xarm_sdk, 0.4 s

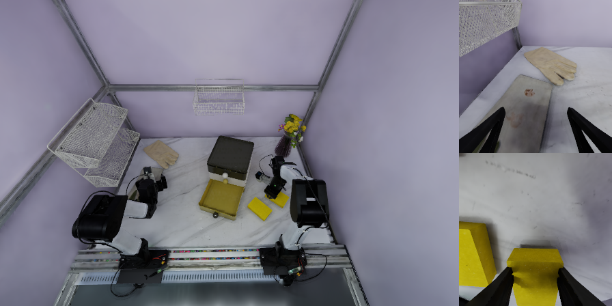R 298 -304 32, 2 5 -100, 78 -63 -2, 56. L 372 344 75, 88 31 -37, 28 -95 -11, 95. Camera -122 -59 891, 63 -2 -77, -2 -100 1
right.set_servo_cartesian([298.4, -303.7, 31.9, -179.1, -2.8, 50.8])
right.set_gripper_position(499)
left.set_servo_cartesian([372.0, 344.4, 75.3, -163.3, -67.0, 1.2])
left.set_gripper_position(850)

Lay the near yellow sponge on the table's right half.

right.set_servo_cartesian([300.4, -310.4, 19.8, -179.5, -1.3, 50.0])
right.set_gripper_position(817)
left.set_servo_cartesian([372.1, 344.4, 75.5, -163.3, -67.1, 1.2])
